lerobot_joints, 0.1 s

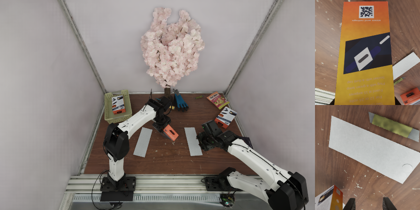R joints 29 61 44 -49 0 97, 216 -187 121, 36 20 -91, -86 -32 -41, 35. L joints -40 108 98 -69 12 -86, 288 28 154, 0 -27 -96, 72 -67 19, 50. Camera -120 59 887, 64 2 -77, 0 -100 -2
{"right_j1.pos": 28.8, "right_j2.pos": 60.5, "right_j3.pos": 44.4, "right_j4.pos": -48.9, "right_j5.pos": 0.0, "right_j6.pos": 97.4, "right_grip.pos": 38, "left_j1.pos": -39.7, "left_j2.pos": 108.4, "left_j3.pos": 98.3, "left_j4.pos": -69.4, "left_j5.pos": 11.8, "left_j6.pos": -85.7, "left_grip.pos": 54}

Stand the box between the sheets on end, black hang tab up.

{"right_j1.pos": 28.8, "right_j2.pos": 60.5, "right_j3.pos": 44.4, "right_j4.pos": -48.9, "right_j5.pos": 0.1, "right_j6.pos": 97.5, "right_grip.pos": 38, "left_j1.pos": -34.4, "left_j2.pos": 108.6, "left_j3.pos": 98.7, "left_j4.pos": -69.8, "left_j5.pos": 25.8, "left_j6.pos": -88.5, "left_grip.pos": 51}
